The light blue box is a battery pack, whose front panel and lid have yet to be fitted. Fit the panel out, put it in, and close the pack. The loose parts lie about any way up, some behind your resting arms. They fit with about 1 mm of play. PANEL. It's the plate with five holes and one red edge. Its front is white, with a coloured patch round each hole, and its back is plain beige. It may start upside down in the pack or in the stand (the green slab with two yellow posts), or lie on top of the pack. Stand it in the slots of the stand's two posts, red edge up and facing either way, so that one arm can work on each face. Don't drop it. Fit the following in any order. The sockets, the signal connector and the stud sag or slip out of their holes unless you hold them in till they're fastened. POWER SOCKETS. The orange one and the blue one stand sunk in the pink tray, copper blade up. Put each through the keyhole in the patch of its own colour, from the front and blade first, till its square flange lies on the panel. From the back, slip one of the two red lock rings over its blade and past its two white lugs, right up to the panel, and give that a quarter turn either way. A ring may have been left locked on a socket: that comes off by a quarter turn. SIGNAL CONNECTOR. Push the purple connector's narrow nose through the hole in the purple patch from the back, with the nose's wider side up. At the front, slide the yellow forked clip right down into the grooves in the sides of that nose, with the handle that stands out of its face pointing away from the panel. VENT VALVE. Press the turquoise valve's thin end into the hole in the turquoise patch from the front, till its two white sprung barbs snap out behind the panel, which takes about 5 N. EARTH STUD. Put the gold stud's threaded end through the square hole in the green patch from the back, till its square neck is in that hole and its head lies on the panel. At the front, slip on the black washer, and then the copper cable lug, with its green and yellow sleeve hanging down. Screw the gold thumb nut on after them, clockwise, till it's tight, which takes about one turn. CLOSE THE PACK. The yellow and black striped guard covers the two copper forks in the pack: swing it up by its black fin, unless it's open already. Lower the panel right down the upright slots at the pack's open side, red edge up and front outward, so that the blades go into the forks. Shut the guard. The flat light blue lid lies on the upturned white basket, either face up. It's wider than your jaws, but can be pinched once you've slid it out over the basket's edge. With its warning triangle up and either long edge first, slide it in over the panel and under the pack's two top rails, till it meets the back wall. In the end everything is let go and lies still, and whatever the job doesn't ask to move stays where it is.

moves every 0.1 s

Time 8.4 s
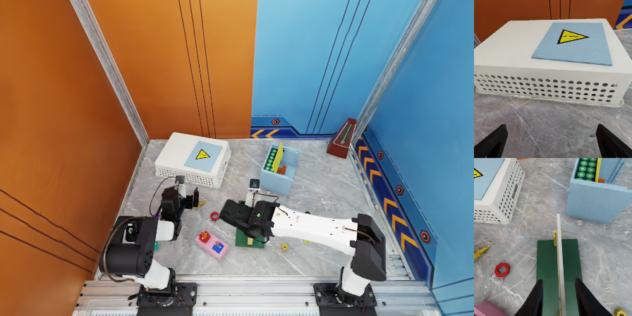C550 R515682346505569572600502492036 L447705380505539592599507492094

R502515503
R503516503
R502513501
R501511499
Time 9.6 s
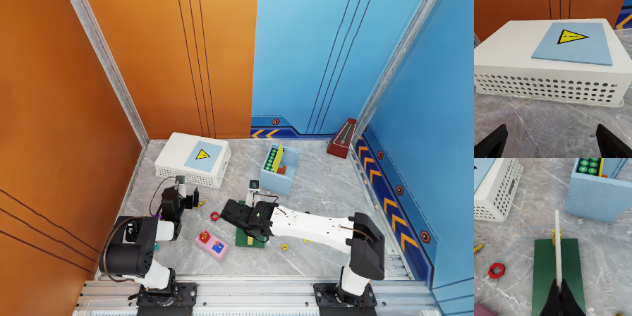C550 R516686347505570571600500493005 L447705380505539592599507492094

R500501499500500501495
R500501499500500501495
hold
hold
hold
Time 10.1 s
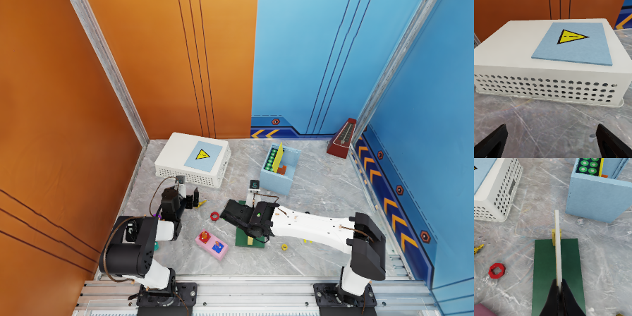C550 R516686347505570571600501493005 L447705380505539592599507492094

hold
R500499500
R500498500
R500495500
R500493500
R500490499
R500487500
R500484500
R500480500
R499477500
R499475500
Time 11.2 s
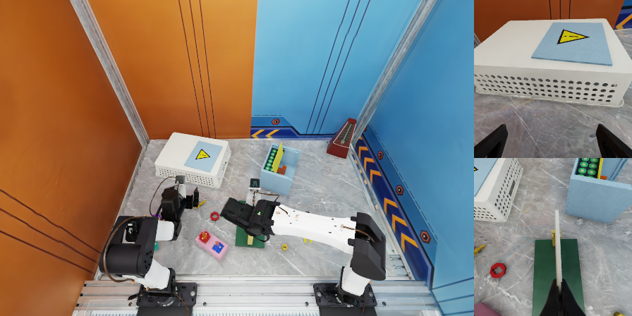C550 R516684347505571571600501493005 L447705380505539592599507492094

R500471500
R501469500
R501465500
R501463501
